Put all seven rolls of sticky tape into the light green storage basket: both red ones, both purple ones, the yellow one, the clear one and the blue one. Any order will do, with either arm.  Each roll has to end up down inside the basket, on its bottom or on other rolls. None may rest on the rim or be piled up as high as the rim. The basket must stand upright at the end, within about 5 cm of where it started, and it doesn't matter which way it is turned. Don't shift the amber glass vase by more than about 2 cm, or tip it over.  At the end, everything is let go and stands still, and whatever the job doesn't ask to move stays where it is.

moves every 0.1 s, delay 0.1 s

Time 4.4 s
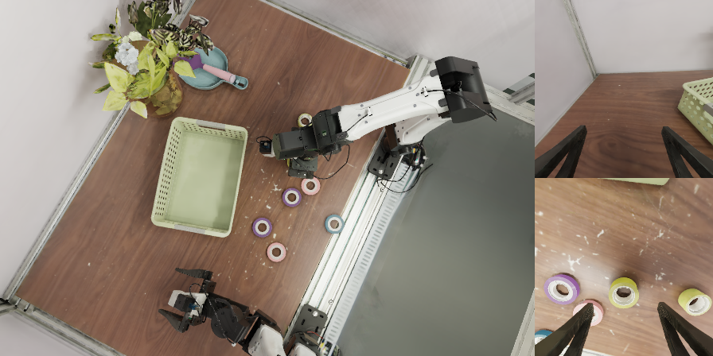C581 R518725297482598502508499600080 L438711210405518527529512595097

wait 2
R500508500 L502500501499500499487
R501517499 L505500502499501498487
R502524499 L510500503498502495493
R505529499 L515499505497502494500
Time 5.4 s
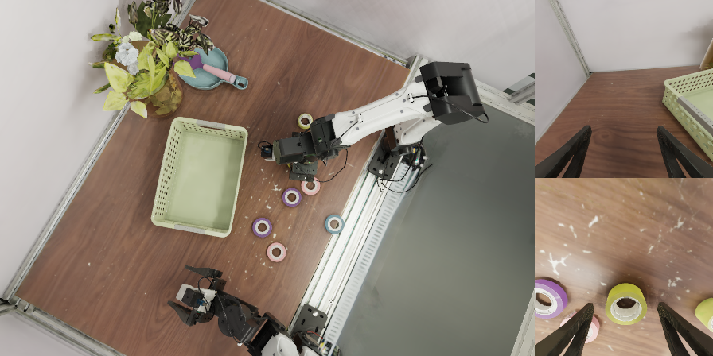C581 R520734296483599502507499600062 L448707215410527534538512592085

R501510500500500501460 L540519506485503474500
R502509501500500500460 L543522503483502473500
R503503501500500500460 L545523501481502473500
R503497501500500500460 L546522499481502473500
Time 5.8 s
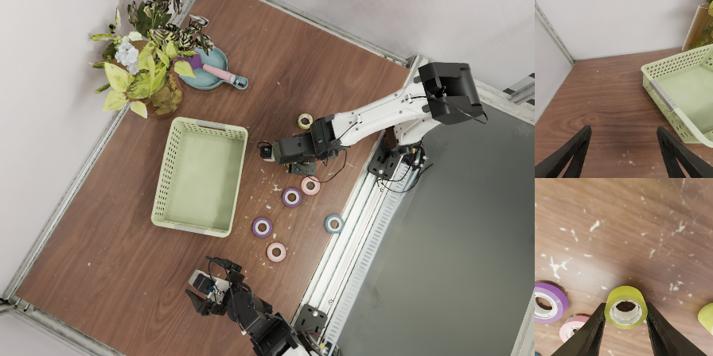C581 R519734296482598502507499600048 L460707222421548538549513586085

R501480501 L545518497482501475500
R498463501 L545514496483501476500
R484442501500501503490 L545513496483501477500
R475429502500501505490 L544513496484501477500
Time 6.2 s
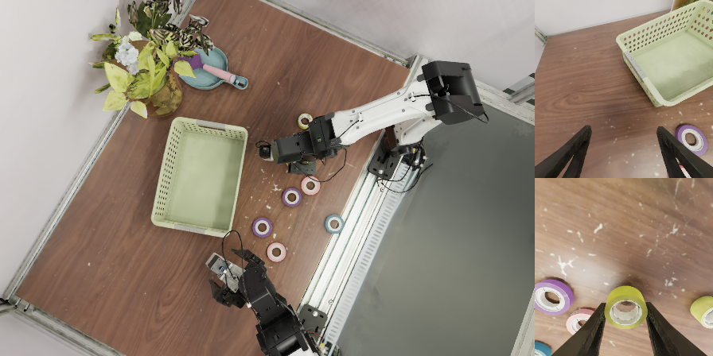C581 R516726296482598502507500600048 L475710226438570535558512580085

R463434504501502504490 L544513497484501477500
R456444506501502503490 L545513499485501477500
R446467509502503500490 L546515501486502477500
R440482510503503500490 L546517501486502478500
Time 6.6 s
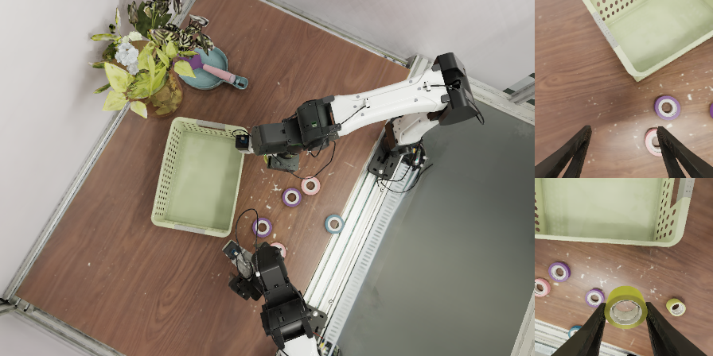C581 R498703294472596500509503600048 L488713229456586526565510575085

R434493509504503501490 L542521500487502479500
R430497509504502503490 L540524501488502480500
R434512510504502504490 L532526500491502483500
R440525511504502505490 L527527501492502486500
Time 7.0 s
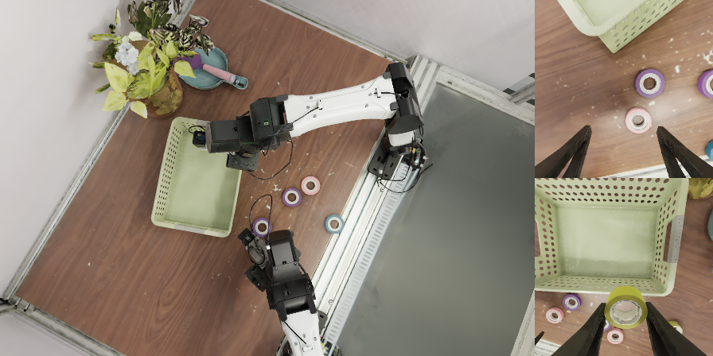C581 R473702294468595502512502599048 L500721231475595517570506571085

R456546511504502503490 L519526501495501490500
R463556509503501504490 L514527501496500492500
R472555508502501506490 L509525499497500495500
R480552508502501506490 L506521498498500496500
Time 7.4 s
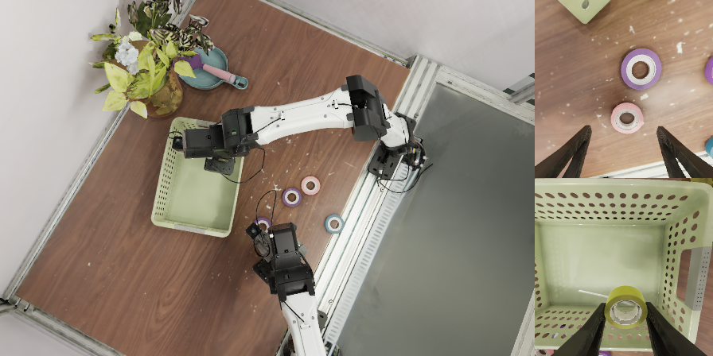C581 R464721294469595504514501599048 L505730232485598513572502570085

R484541509502500506490 L503517498
R485530508502500506490 L502514498
R487519508502500506490 L501512497
R490514508502500505490 L501511496
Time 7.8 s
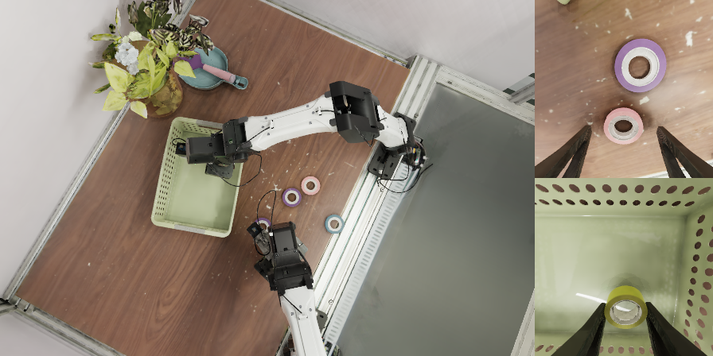C581 R462729294467594504514501599048 L506733233486598514572501569085

R493510508502500503490 L501508495
R496509509 L501506495
R497508509 L501505494
R498508509 L501505493497499500500
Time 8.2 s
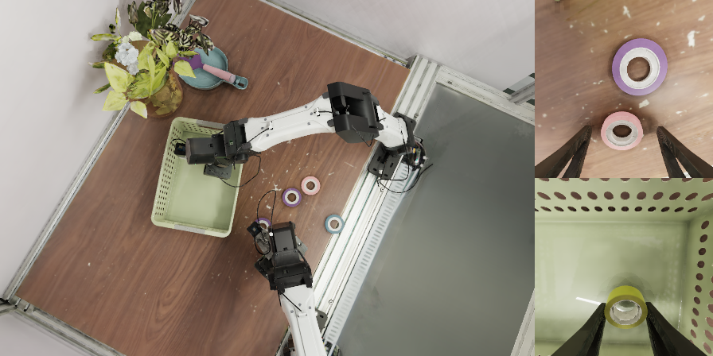C581 R460729294465593503514502599048 L506734233486598515572500569085

R499508509 L501505493497499500500
R499508509 L501505492496499500500
R500508508 L501504493497499500500
R500506505 L500502495
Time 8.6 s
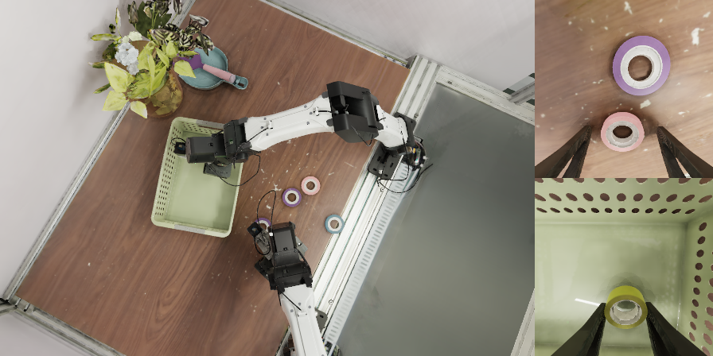C581 R460731296464593504514501599048 L506735233486598513572500570085

R500503502 L500501495
L500500497
L500500498
L499500498
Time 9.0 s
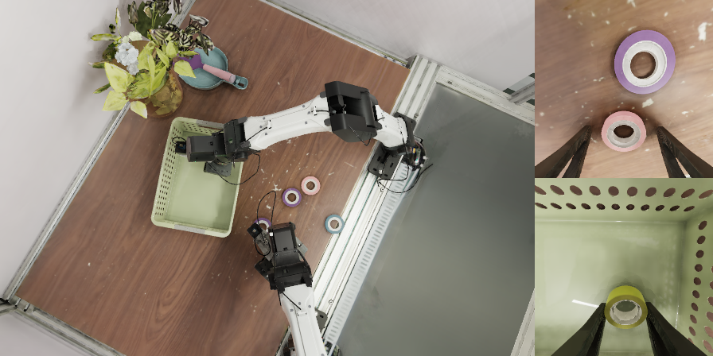C581 R460732296464593505514500599048 L506735232486598512571501570085

hold
hold
hold
hold
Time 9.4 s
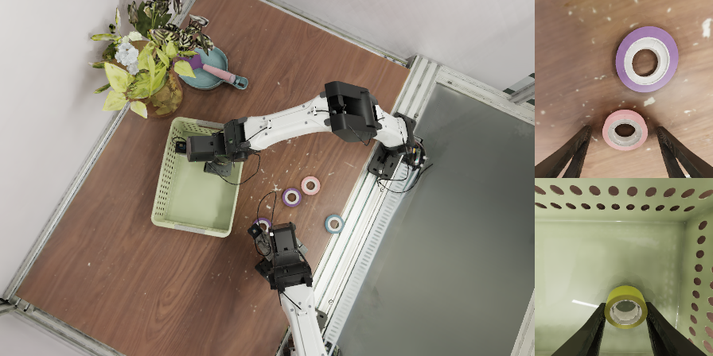C581 R460732296464593505514500599048 L506735231486598512571502570085

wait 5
R500499500500500500518 L500500502500500500460
R500498500500500500518 L499500504500500500460
R500498500500500500516 L499501504500500500460
R500498500 L500501504500500500460
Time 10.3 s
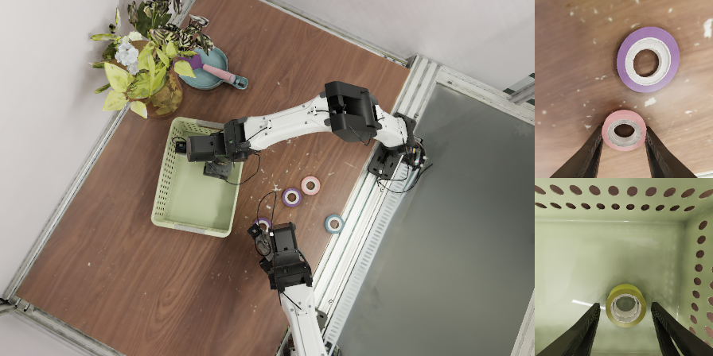C581 R460732296464593505514500599064 L506735231486598511571502570051

R500491500 L500494504500501500460
R501484500 L499487504500501500460
R503465499 L496469505
R503446498500500501500 L494452507
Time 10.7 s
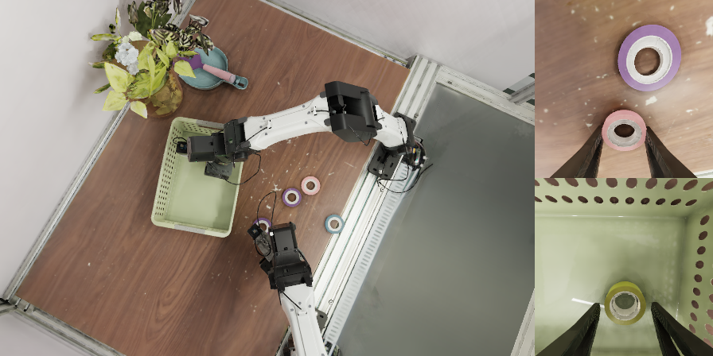C581 R461732297467594506514499599064 L506734231486599509571503570051

R516429496499500501500 L484433511502503500490
R532418495499499500500 L475424510501504500490
R557430489499498498522 L459431513499506499490
R572448483499498496522 L451442515497509498490
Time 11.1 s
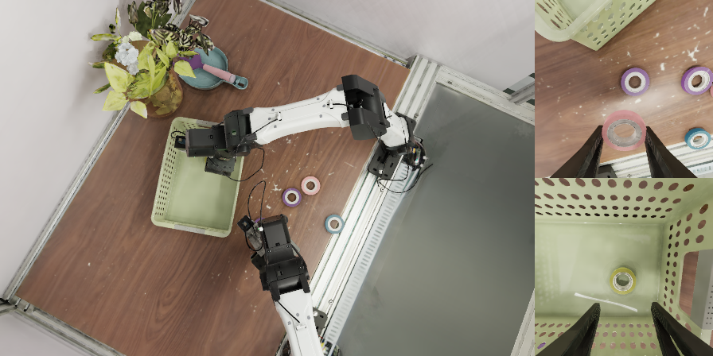C581 R467713296467594505513499599074 L497711238483597516571501570051

R584476474499498493512 L443465522495511497490
R587496468499498490500 L441480530494514496490
R580511462499499491500 L443494541496515496490
R573517458498500493500 L444501550499515497490
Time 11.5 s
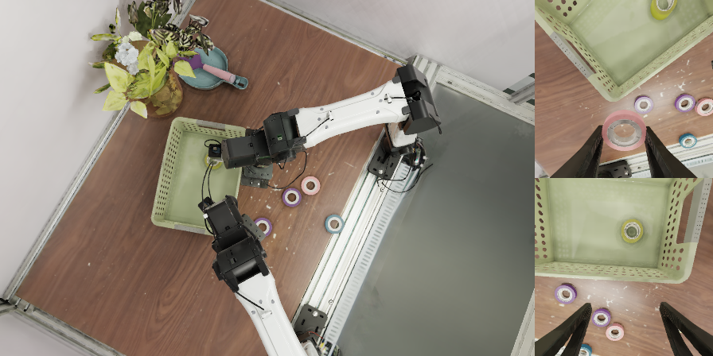C581 R495709286476597503507498600086 L475702248485598512575503566051

R560527458498501495500 L451515555500515497490
R549535460498503497500 L455526558501514498490
R529542470498504500500 L465541550501512498490
R516544479497505501500 L473552541502510498490
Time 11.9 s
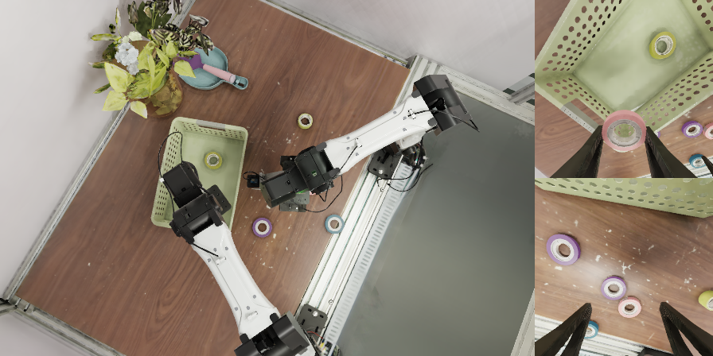C581 R516721274486599504502496600086 L459711265488599511582504557051

R502536487497505504500 L482552528503507499490
R494531491497505504500 L485547523505505500490
R492523493497504504500 L488535518506503501490
R493516494498502503500 L491529514506502500490
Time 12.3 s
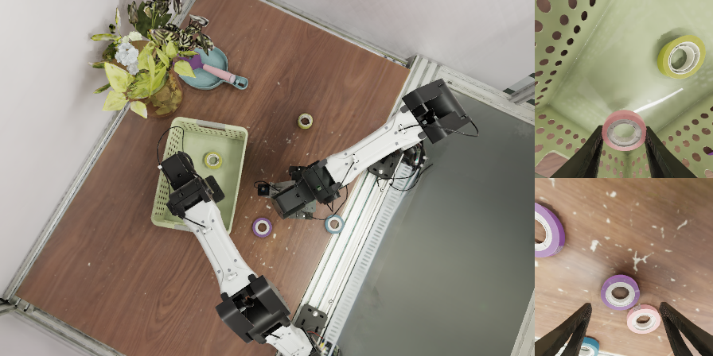C581 R518732272485599503505498600086 L456727270490599510585503552051

R495510496498502503500 L493521511505501500490
R496508496 L495515509504501500490
R499507498 L496509507504501499490
R500505498 L497506506503501499490
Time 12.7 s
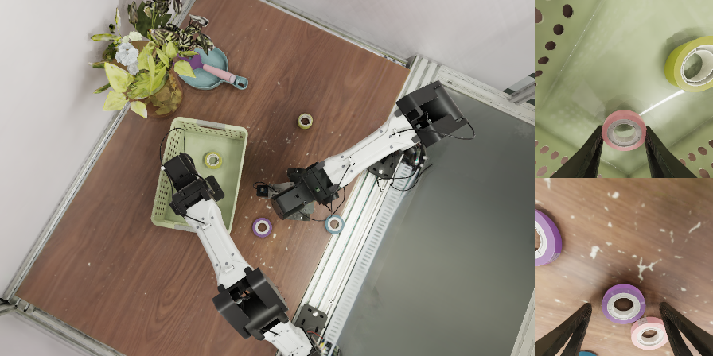C581 R517734271482598501506500600086 L455732272489599512585503552051

R501504499 L497506504502501499490
R501504499 L498506503
R502504500 L498506503
R502504500 L498506503
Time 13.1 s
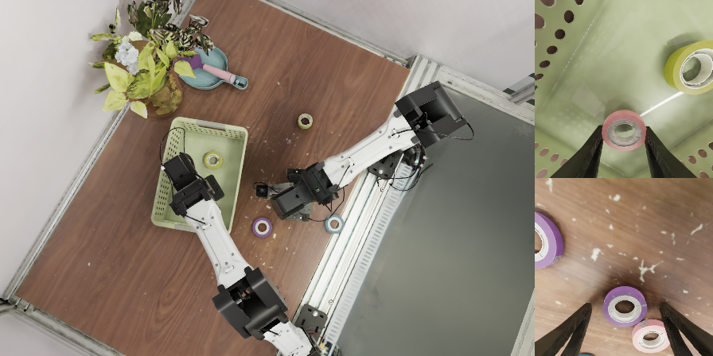C581 R516735271482598501506500600086 L454732272488598513585503552051

R502503500 L499505502
R501502499 L499503502
hold
hold
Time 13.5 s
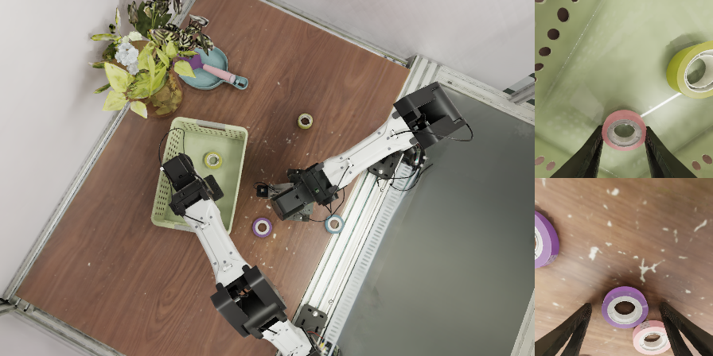C581 R517735271482598502507500600086 L454733272490599514586502552051

hold
hold
hold
R499501499501500500460 L499499500501500500518
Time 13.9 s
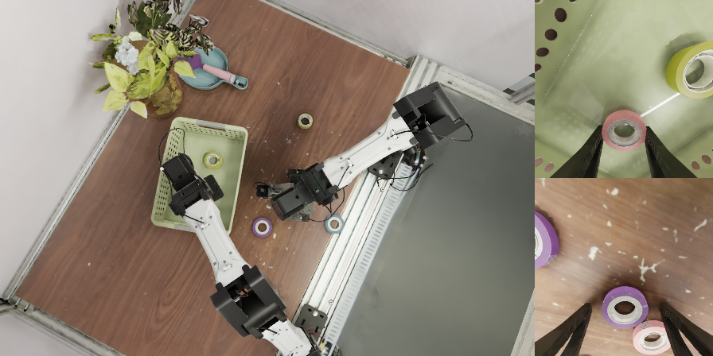C581 R517735271482598502507500600086 L454733273490598514586501552051

R499502499501500500460 L499499500501500500518
R499502500501500500460 L499499500501500500516
R499501501501500499460 L500498500
R499495501501500499460 L501491499
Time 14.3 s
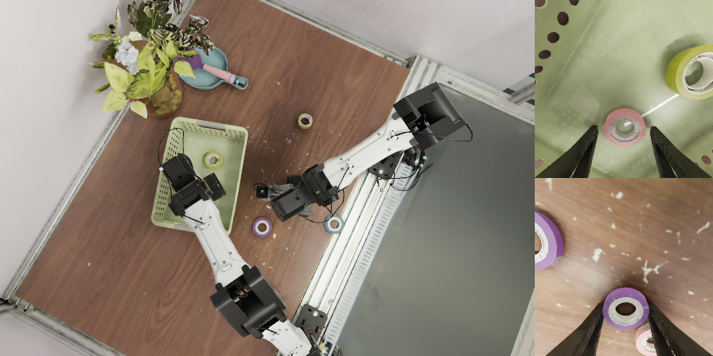C581 R516735270481598501507500600053 L454733273490598515586501552068

R499489502501500499460 L501484499
R496473504 L502465495
R492457507500500501490 L503446492501502501500
R479441516500500504490 L509427478503503502500
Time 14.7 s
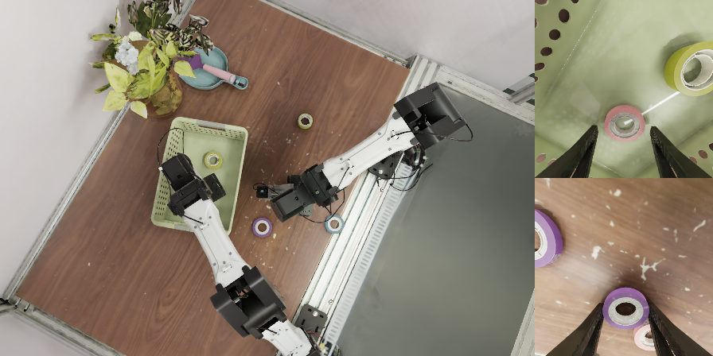C581 R516732270483599502507499600053 L454730272491599513586501551068

R470431528500501505490 L515412464504505503500
R458434540501501506490 L527413449506506503518
R452442547502500506490 L538426438505508502518
R447458547503498505490 L558452441504509501510
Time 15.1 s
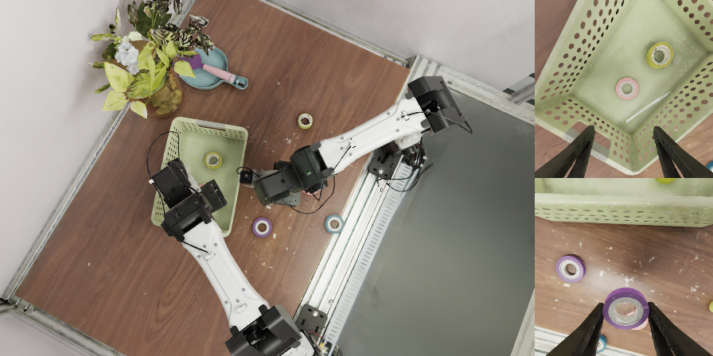C581 R502713279475597501513502599053 L459705260488597520588501548085

R441472544503497504490 L570467452504511501500
R436486536503497503490 L575481474504510501500
R432490529503497504490 L575487493505510502500
R435493520502497505490 L559509503505507502500
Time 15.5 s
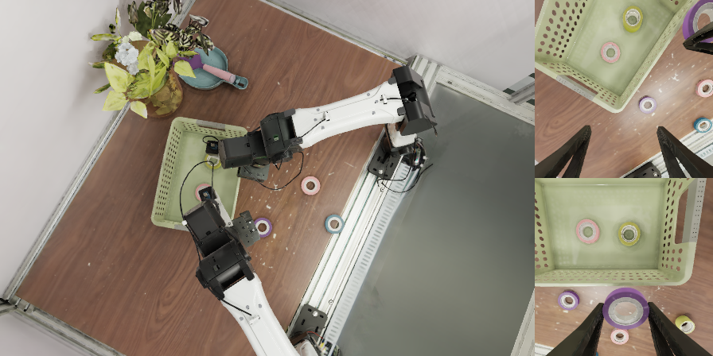C581 R480708292471596505516500599053 L482697248490596525593501536085

R439495515501497506490 L542529504505502502500
R454513511501497505490 L523552504505499502500
R465529509501498504490 L511562508506498503500
R478540507501498503490 L503559512508498504500
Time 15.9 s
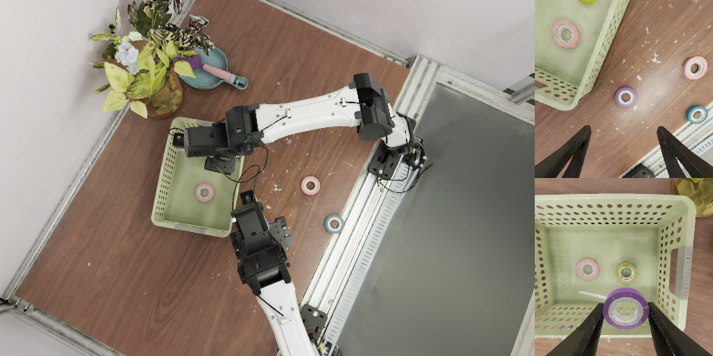C581 R464712295467594505516500599053 L496715245494597522595499530085

R482543505501498503490 L499551517510498505500
R486535505500498504490 L496539520510498505500
R486524504500499505490 L495529519509499505500
R486511505500499506490 L495516517508499504500
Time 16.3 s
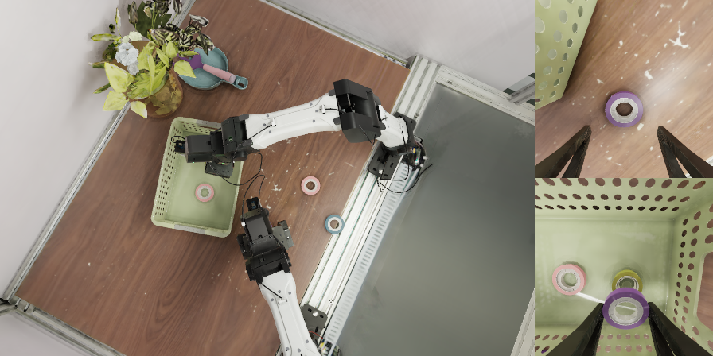C581 R463727295469595506515499599053 L497732246492597525595500531085

R487504504500499506490 L496509514507499504500
R489501504500499505490 L497505510505499503500
R492500504500499503490 L498505507504499502500
R494499505 L499503505502499502500
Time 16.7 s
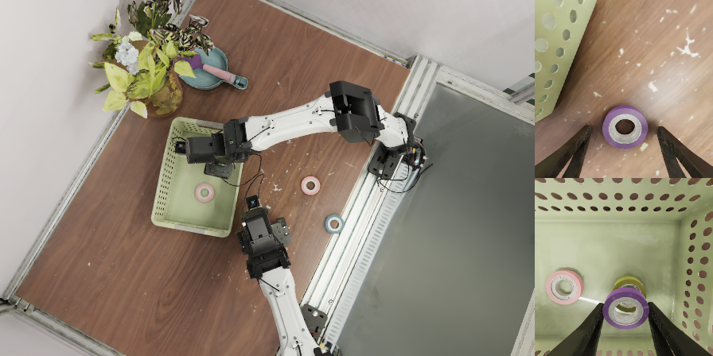C581 R461728295466594505515500599053 L495735248491595529595500531085

R495499505 L500502503
R495499505
R495499505
R496500504
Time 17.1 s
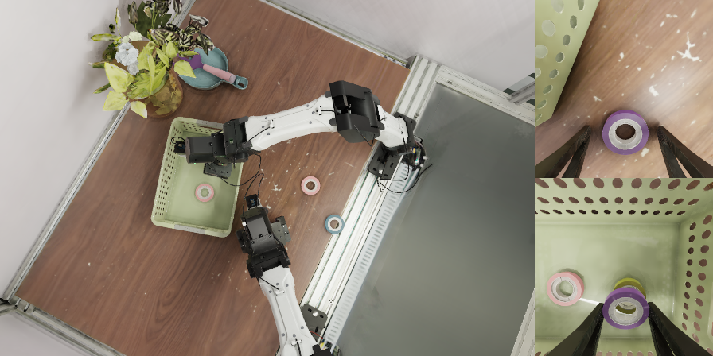C581 R461728296465593506515500599053 L495735249490595530595500531085

R497500502
R498499500
R499499499
hold
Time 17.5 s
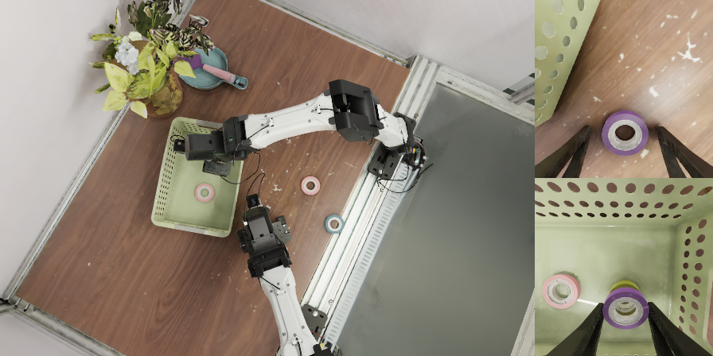C581 R460728297465593506515499599053 L495735249489595530595501532085

hold
hold
R499499499500500500518 L501500500500500499460
R499499499500500500518 L502501500500500499460
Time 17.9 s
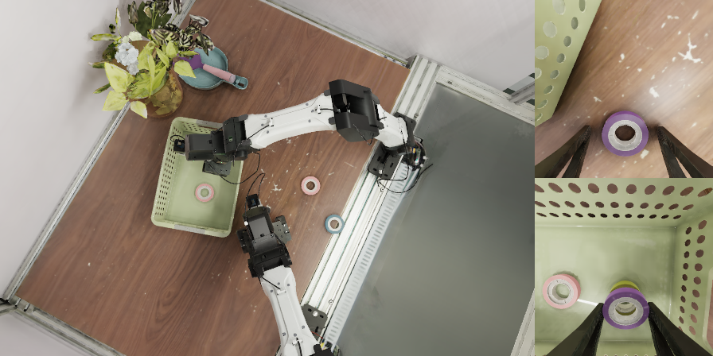C581 R460728297464593506515499599053 L495735249487595530595502532068

R499498499500500500517 L502501500500500499460
R499498499 L503502499500500499460
R500491499 L503497500500501499460
R501485499 L502492499500501499460
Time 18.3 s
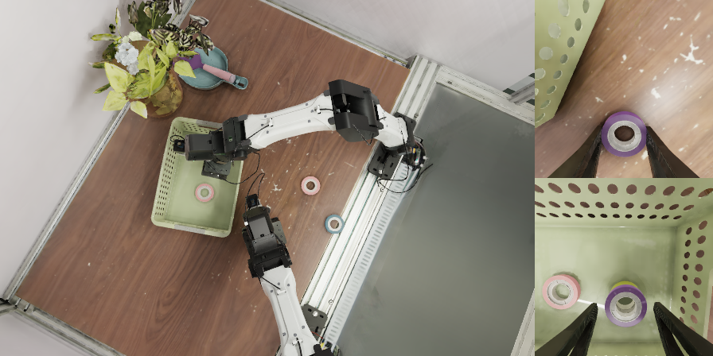C581 R460728297464593506515500599070 L495735249487594530594502533054

R506471501 L502479500
R511458502500500498500 L501466500
R530447506500499497500 L498446503
R546437509499498497500 L494431507
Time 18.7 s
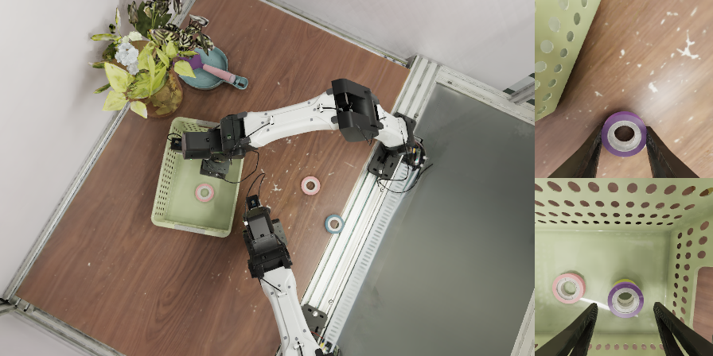C581 R460721297466594506514499599070 L496730249489595529595501532054

R569444512499498496515 L488425509501500501490
R583456513499498495515 L484427506
R592478506500498493508 L475441505496500499490
R591493499500497492500 L469455505494501499490
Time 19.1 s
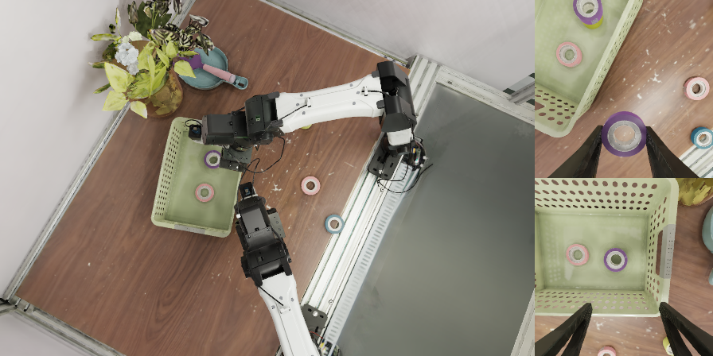C581 R482706301469595505513499599085 L490706256487593535594501533054

R587503486499497493500 L461480510492502498490
R583507475499497494500 L454494516493503498490
R576513462498497495500 L448505522494503499490
R571519457498499495500 L444509527496504500490
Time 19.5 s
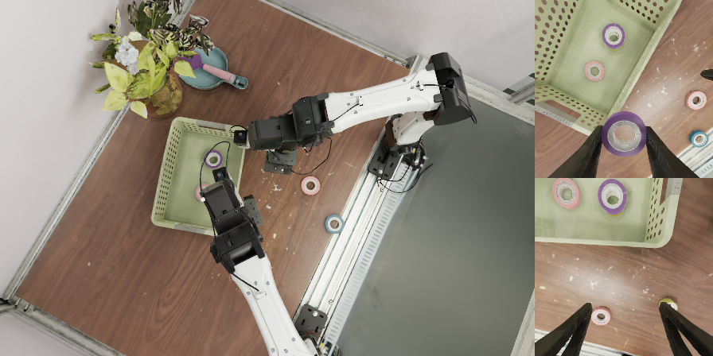C581 R508709294476597503507498600085 L476704262489595528594500535054

R561530460498501495500 L446518528498504500490
R552539463499504496500 L450527526499504500490
R535543474499506498500 L461535519500504500490
R522543483499506501500 L469538517501504501490
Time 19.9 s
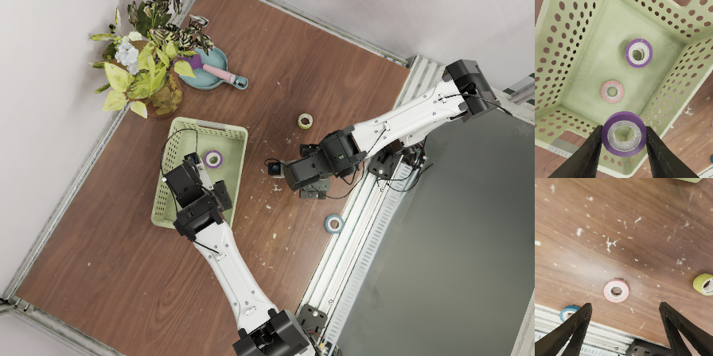C581 R529723280485599502501498600085 L459717270492597523594499534054

R508535492499506503500 L478533514502503502490
R501531497499506503500 L483528513504503503490
R498522498500504503500 L487522510504502503490
R498516500500503504500 L490519506503502503490
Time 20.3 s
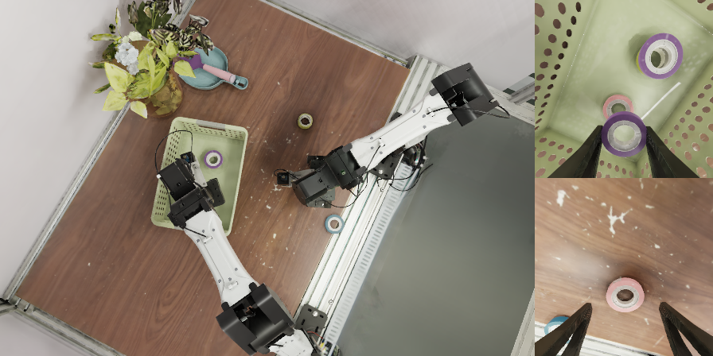C581 R530732279485599501505499600085 L457726272492597524594500533054

R500511501500502503500 L490513505502501502490
R502509503 L491509503502501502490
R503507503 L492504503
R504505504 L493501501
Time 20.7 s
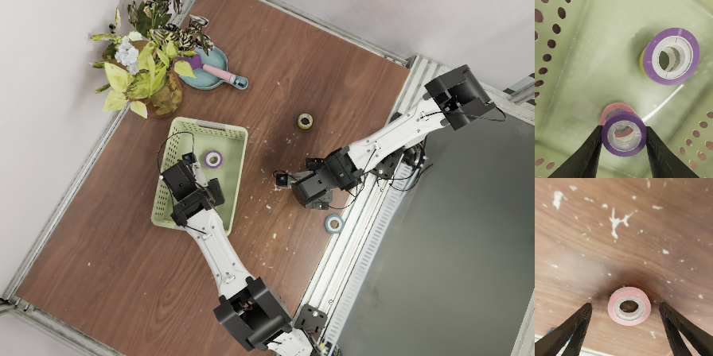C581 R529734278482598500505501600085 L456730273491596525595500533054

R505504505 L494500500
R506504505502502499500 L494500500
R507504505502502499500 L494500499
R507504506502502499500 L494500499
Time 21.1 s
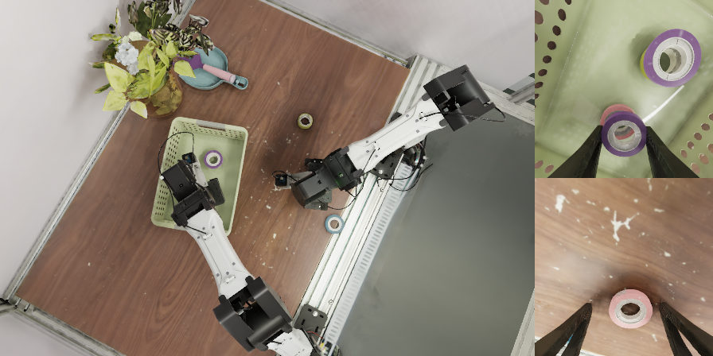C581 R529734278482598500506501600085 L456730273491596525595500532054

R506503505 L495500499
R503501503 L496500500
R501499502 L498500501
R501499501
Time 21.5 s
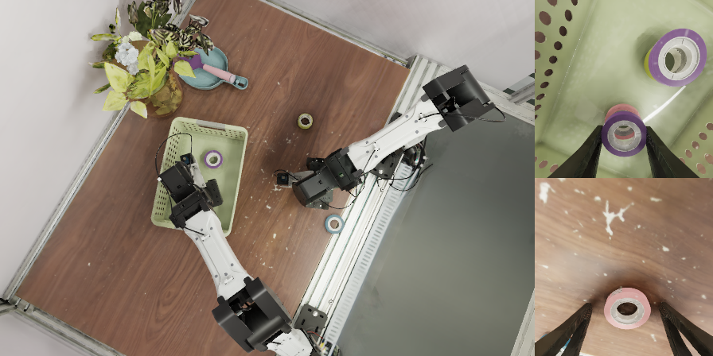C581 R530735279483599501507500600085 L454730273491596525595501532054

R501499501 L500499502
L499497502
L499497502
L499497502
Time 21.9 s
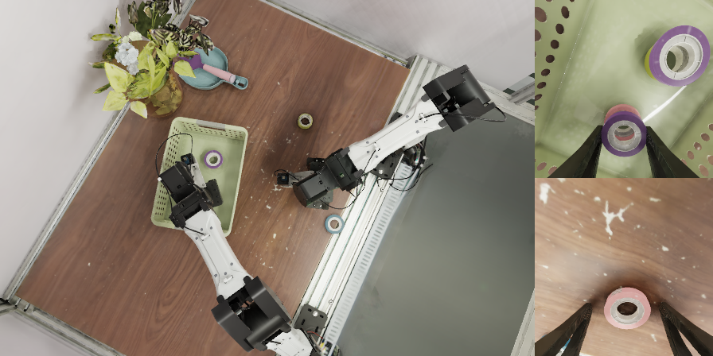C581 R530735279482598501507500600085 L454731273491596525595501532054

L499497502
L500498501
hold
hold
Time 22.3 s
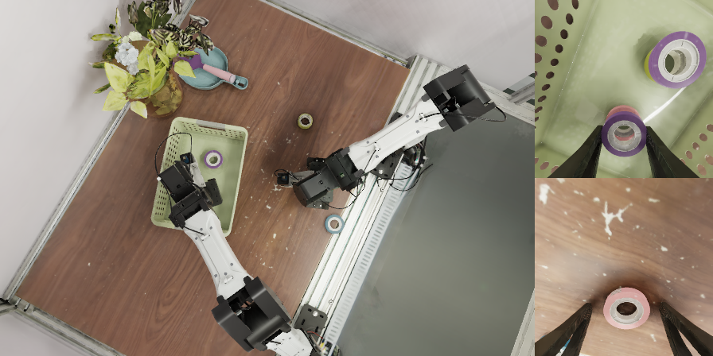C581 R530735279482598502507500600085 L454730273490596526595501532054

hold
R500500500500500500460 L501500500500500500517
R500500500500500500460 L501500500500500500517
R500501500500500500460 L501500499500500500515
R500501500500500500460 L501499500
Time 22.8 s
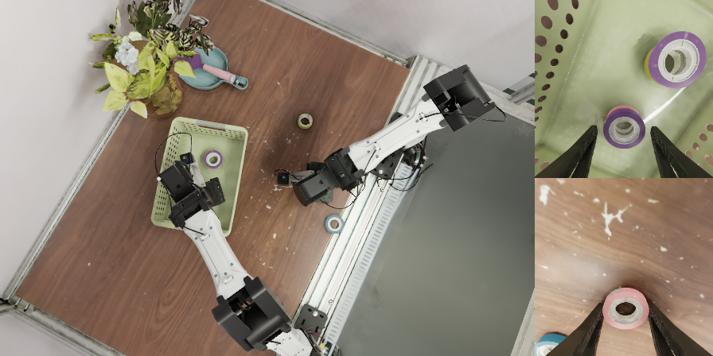C581 R530735279482598502507500600053 L454730273490596526595501532069

R500496500500500500460 L501493499
R499491500500500500460 L501486499
R498478502 L503470498
R495467502 L504453498500499500500
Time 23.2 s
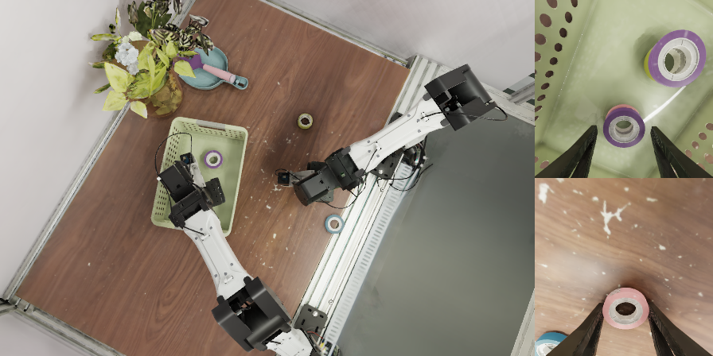C581 R531734280483599502507499600053 L454729273491596525595501532069

R487451507500500502490 L513438491500497500500
R482443513500499502490 L523427483500495500500
R475444526501499502490 L541436470499493500516
R471448534502498501490 L552449462498491500516
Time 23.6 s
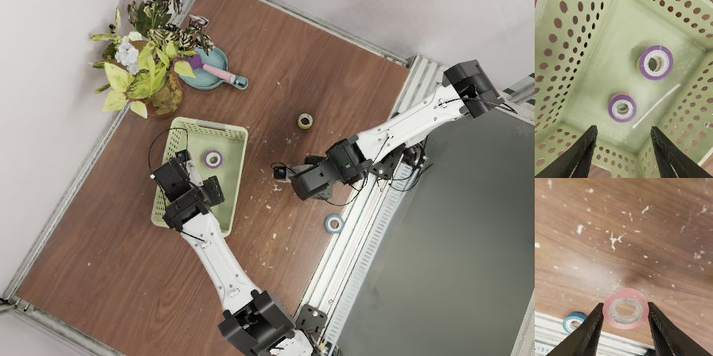C581 R524717282477597500509502600053 L458712271490596526594500535076

R464458539502497501490 L566473455497489499509
R458465539502495500490 L571492452495487498500
R450477534502494500490 L572501455495486498500
R443485529501493500490 L570501463497485500500
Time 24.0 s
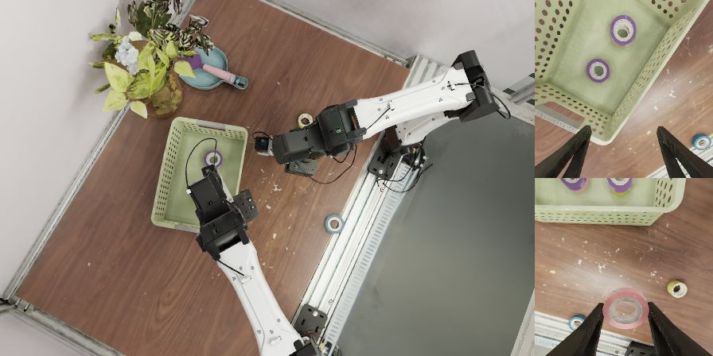C581 R510704296473596504513499599053 L482707257492597521591499540085

R437492519500493501490 L570500471499483501500
R432494512499493503490 L570502476499482502500
R428499502499494504490 L570507483499481502500
R427503497499495504490 L570511487499480502500
